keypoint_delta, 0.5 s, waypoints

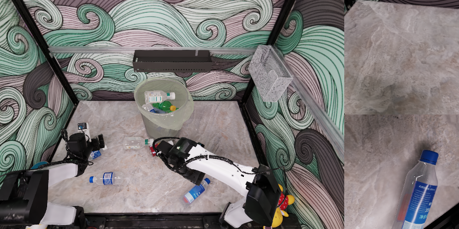R 86 727 299, 27 95 17, 82 -13 -55, 82. L -405 769 507, -16 46 88, 99 1 17, 94. Camera 881, 1 76 65, 100 -1 0

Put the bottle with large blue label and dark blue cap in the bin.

R511525486520506493484501442 L500500500504500501495500499
